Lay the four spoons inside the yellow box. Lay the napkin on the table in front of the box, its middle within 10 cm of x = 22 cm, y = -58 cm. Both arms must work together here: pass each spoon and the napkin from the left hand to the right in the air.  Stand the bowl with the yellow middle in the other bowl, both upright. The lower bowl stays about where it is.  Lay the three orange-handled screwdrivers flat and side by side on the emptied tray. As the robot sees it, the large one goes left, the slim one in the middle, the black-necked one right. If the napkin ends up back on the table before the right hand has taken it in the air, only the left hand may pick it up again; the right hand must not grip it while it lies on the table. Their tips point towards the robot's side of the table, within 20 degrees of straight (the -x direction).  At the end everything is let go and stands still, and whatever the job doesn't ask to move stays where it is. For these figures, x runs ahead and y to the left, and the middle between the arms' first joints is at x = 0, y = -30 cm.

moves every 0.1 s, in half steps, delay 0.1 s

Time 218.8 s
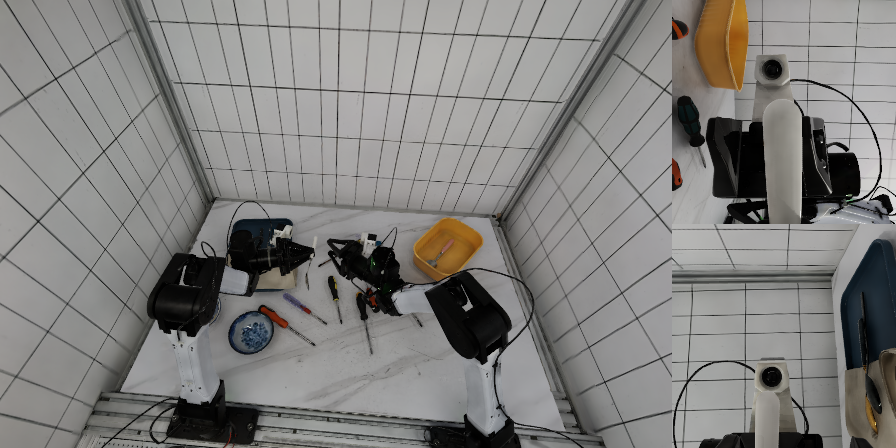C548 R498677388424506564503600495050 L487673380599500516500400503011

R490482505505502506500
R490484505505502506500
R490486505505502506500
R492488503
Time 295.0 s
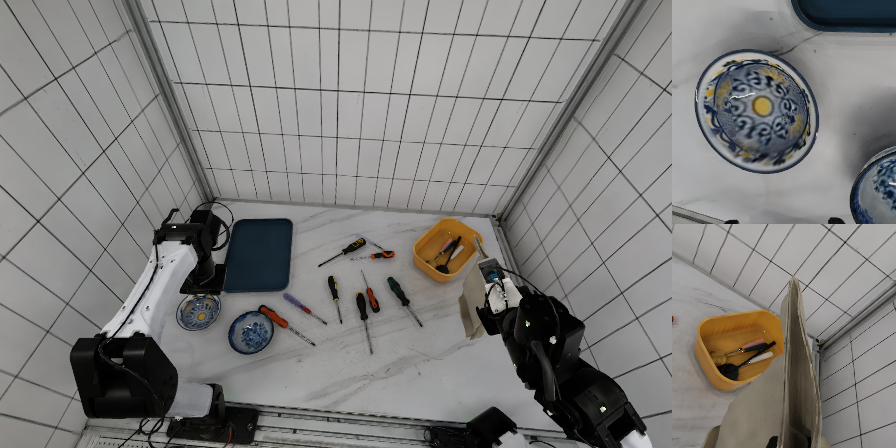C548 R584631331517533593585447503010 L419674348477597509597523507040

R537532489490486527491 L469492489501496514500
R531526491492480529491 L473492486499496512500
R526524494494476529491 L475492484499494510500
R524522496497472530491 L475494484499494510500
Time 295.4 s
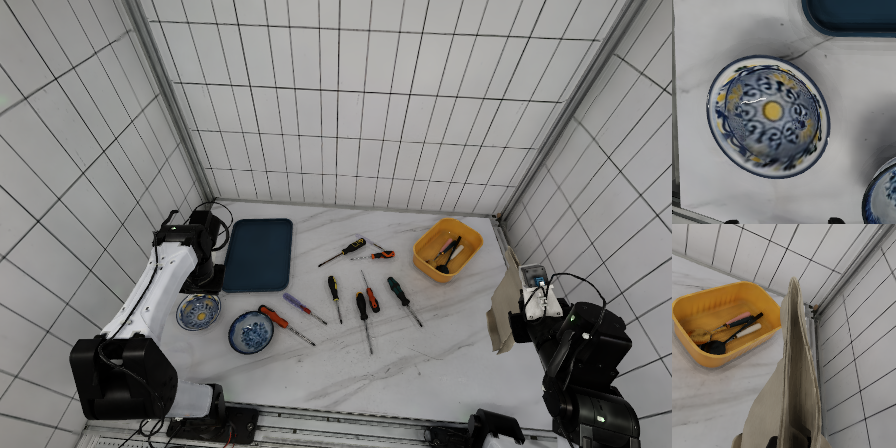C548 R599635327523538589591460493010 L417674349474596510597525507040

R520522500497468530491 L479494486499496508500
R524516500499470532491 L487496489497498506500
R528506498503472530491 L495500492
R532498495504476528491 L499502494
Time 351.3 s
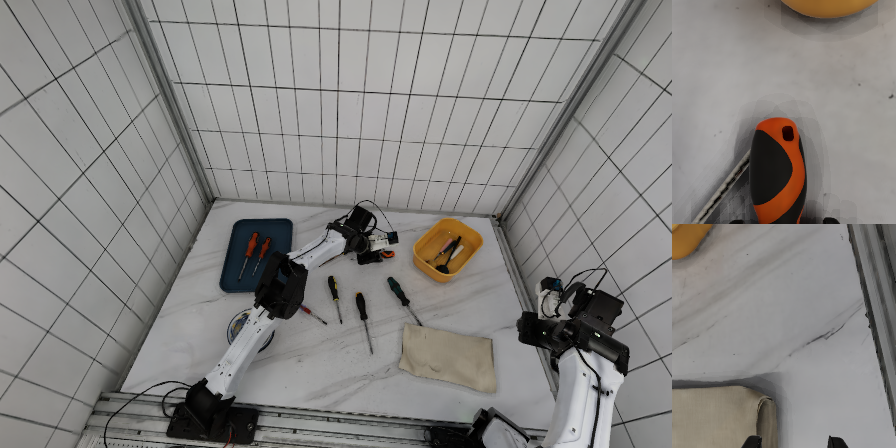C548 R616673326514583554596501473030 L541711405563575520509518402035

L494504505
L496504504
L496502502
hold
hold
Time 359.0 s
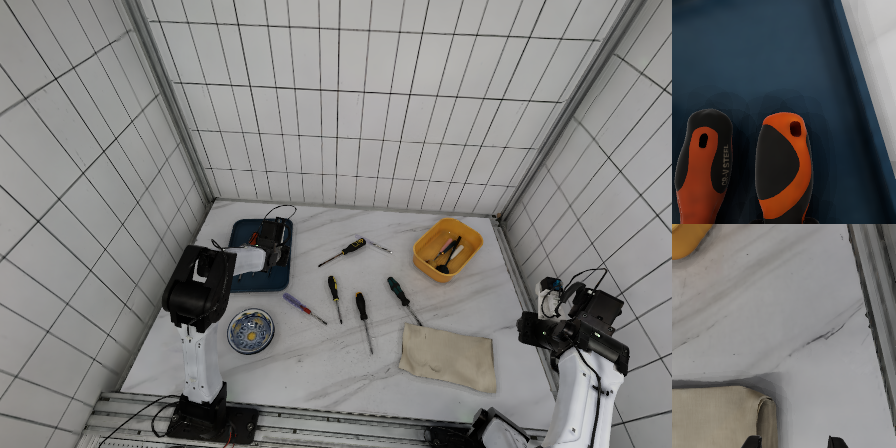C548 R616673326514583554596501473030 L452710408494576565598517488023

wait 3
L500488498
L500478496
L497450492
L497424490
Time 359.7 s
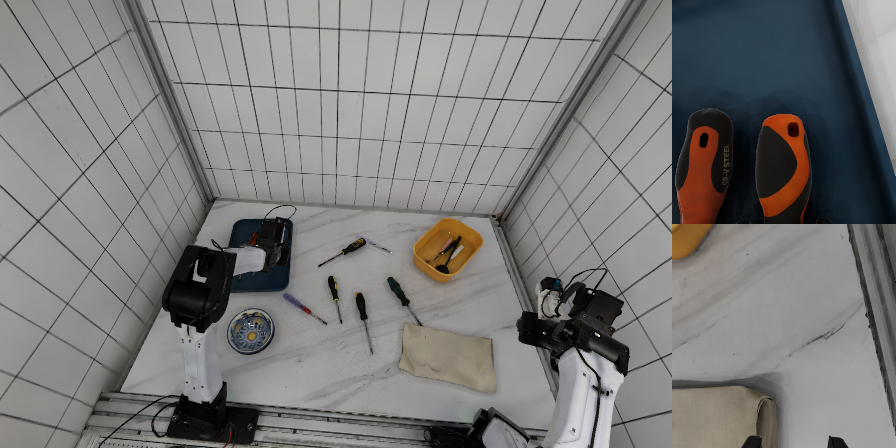C548 R616673326514583554596501473030 L452710408494576564598518488029

L495396486500500498531
L495384484502500498531
L485396467498500496515
L476416450491498493500
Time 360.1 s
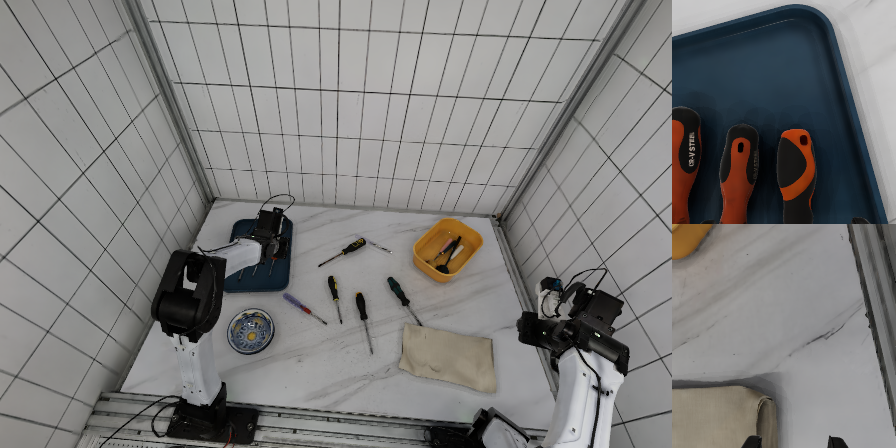C548 R616673326514583554596501473030 L451697408495575566598517488060

L468432437485498491500
L468434433485498487500
L470432430485498485500
L474430430487498485500
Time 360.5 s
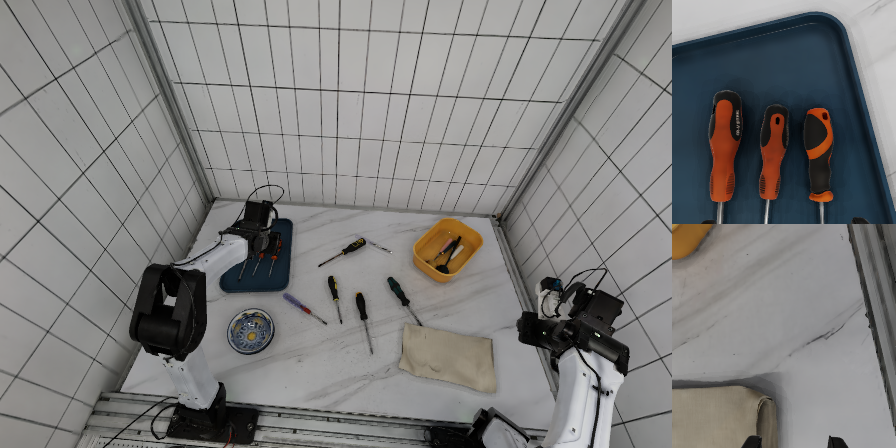C548 R616673326514583554596501473030 L446686401495577563598514490060

L474428430486498483500
L476430428486500483500
L478432428486500483500
L477436426486500483500
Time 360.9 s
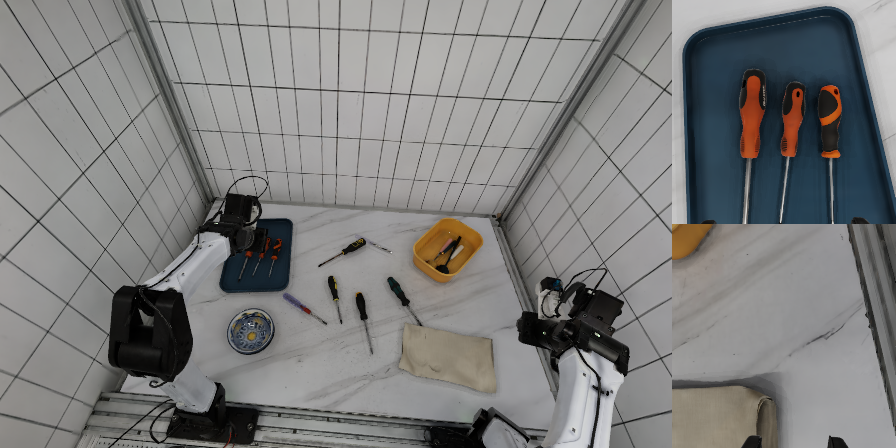C548 R616673326514583554596501473030 L440675393498580560599509492060

L486448435487500485500
L491460445487502487500
L500478458489502491500
L503490468491502493500
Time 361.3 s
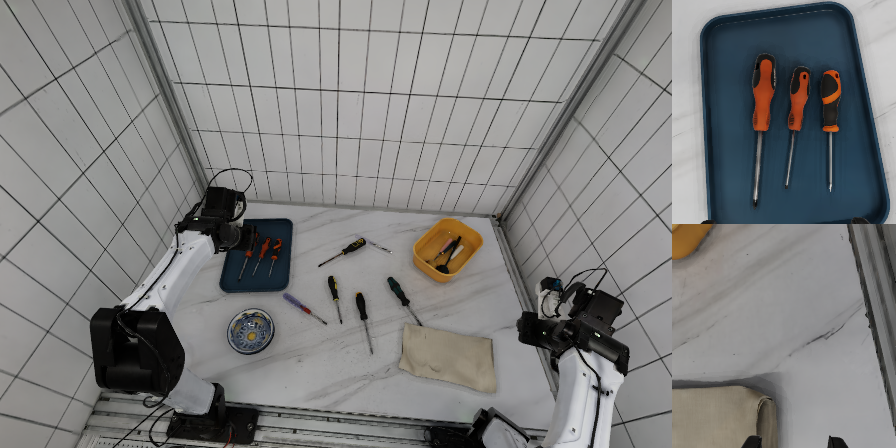C548 R616673326514583554596501473030 L436667387501582558600503493060

L506492475494502495500
L506488481497502494500
L505486484
L505484486
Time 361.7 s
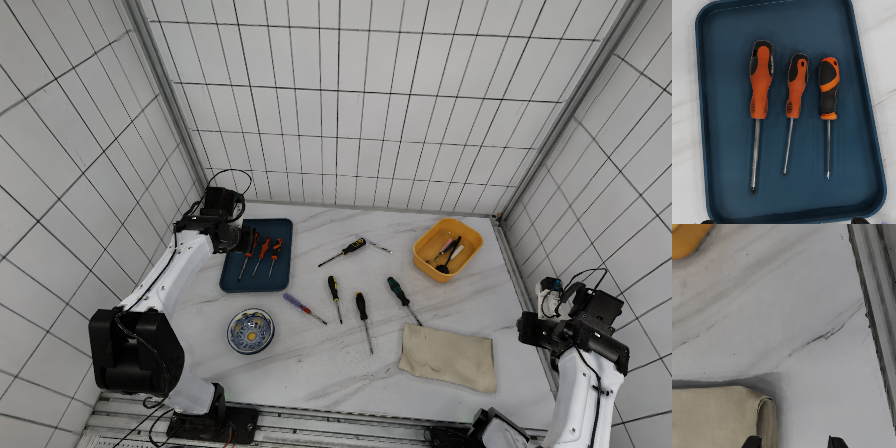C548 R616673326514583554596501473030 L436667385502584555600502493060

L503486488
L503490492
L502494498
hold
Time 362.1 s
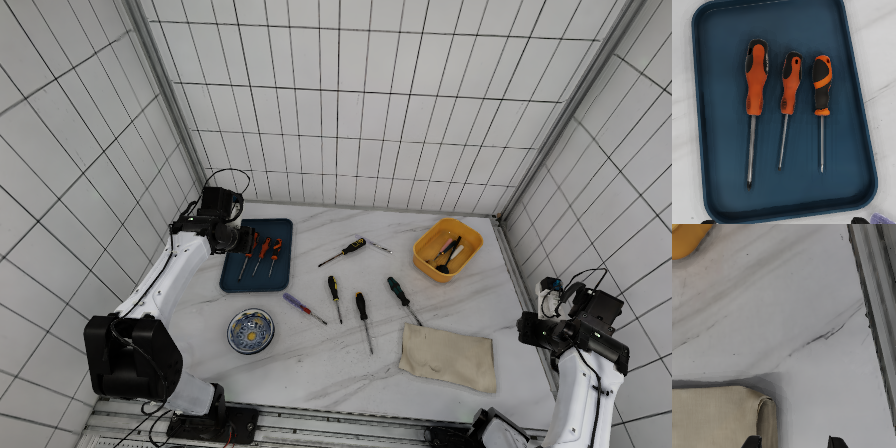C548 R616673326514583554596501473030 L437666383504583555600501492060

hold
hold
hold
hold
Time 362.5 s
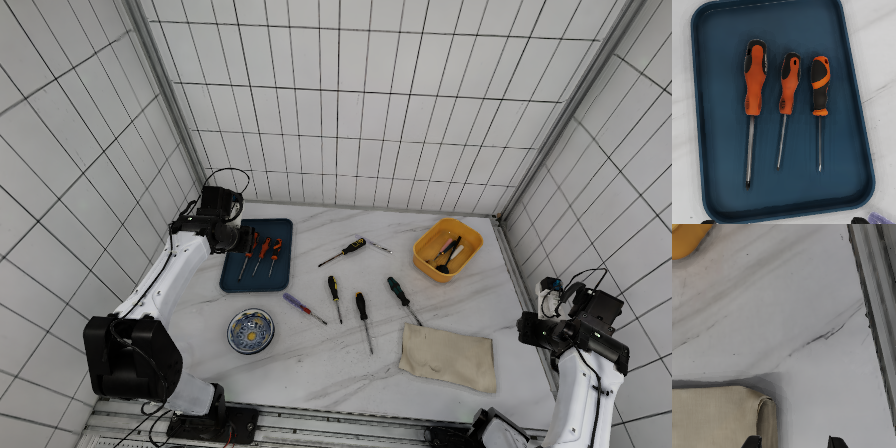C548 R616673326514583554596501473030 L437665383504583555600500492060

hold
hold
hold
hold
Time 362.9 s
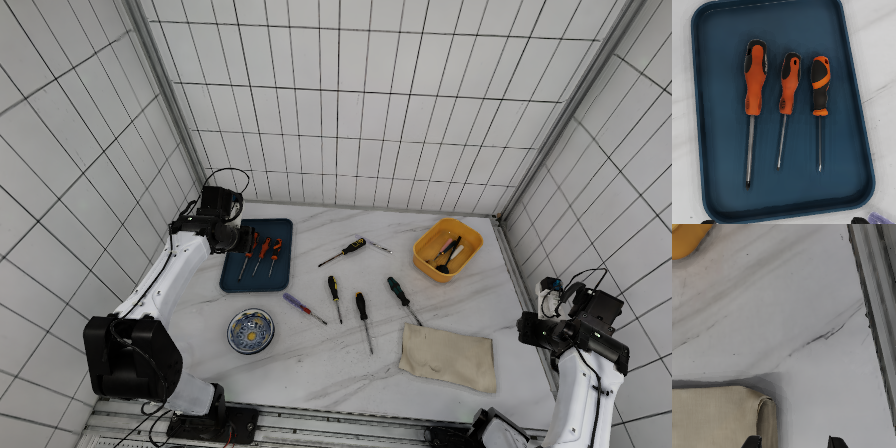C548 R616673326514583554596501473030 L437665383504583555600500492060

hold
hold
hold
hold
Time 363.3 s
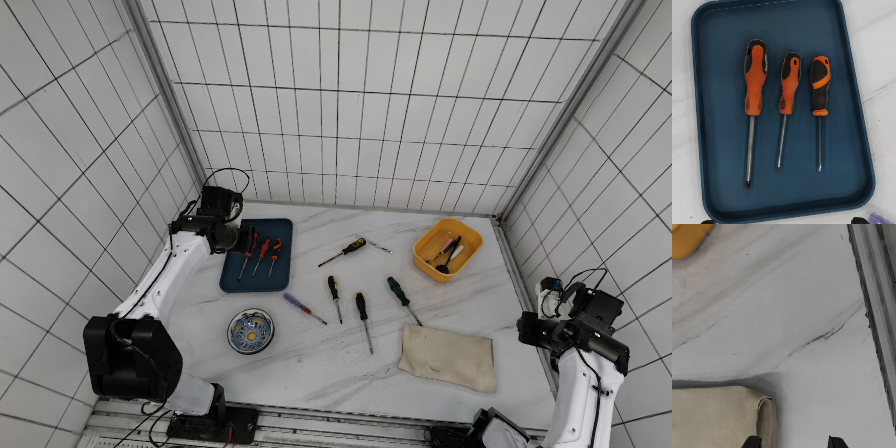C548 R616673326514583554596501473030 L437665383504583555600500492060

hold
hold
hold
hold
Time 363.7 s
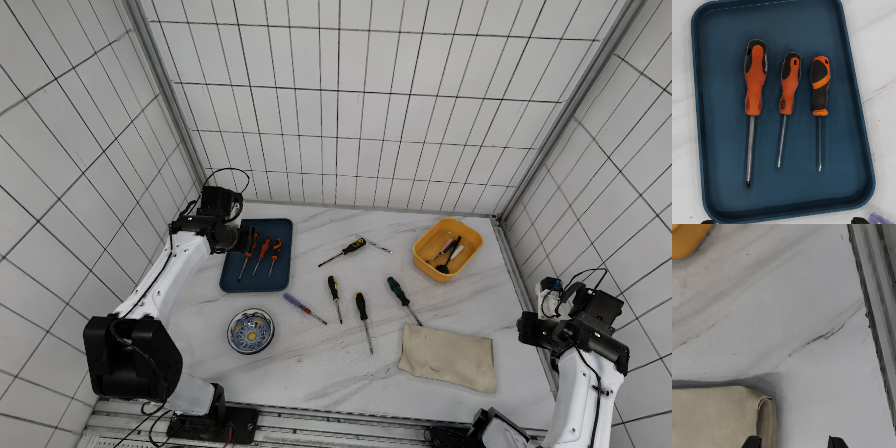C548 R616673326514583554596501473030 L437665383504583555600500492060

done
